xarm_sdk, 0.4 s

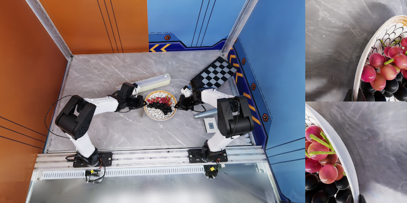R 283 -167 38, 10 61 -78, -14 -77 -62, 8. L 315 26 34, 26 -64 -73, -12 -77 63, 7. Camera -130 -19 900, 47 0 -88, -3 -100 -1
right.set_servo_cartesian([283.1, -167.1, 37.8, -141.7, 0.6, -9.7])
right.set_gripper_position(67)
left.set_servo_cartesian([315.1, 26.1, 33.7, 139.1, -16.1, 4.7])
left.set_gripper_position(66)

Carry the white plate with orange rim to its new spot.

right.set_servo_cartesian([281.7, -171.6, 49.3, -141.4, 0.8, -9.8])
right.set_gripper_position(202)
left.set_servo_cartesian([312.3, 35.0, 53.0, 139.1, -16.5, 4.6])
left.set_gripper_position(198)
